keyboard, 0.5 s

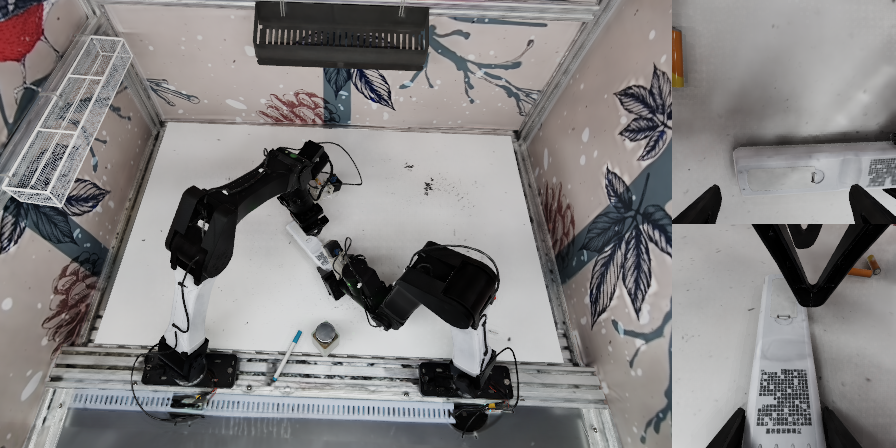R -4 929 404, -54 50 68, 78 -1 63, 49. L -63 879 506, 10 99 3, 60 -4 -80, 87. Camera 945, 1 87 49, 100 -2 0

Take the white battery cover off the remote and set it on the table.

R> d5 f7 s4 k1 l1 x23 L> d1 r1 w2 z2
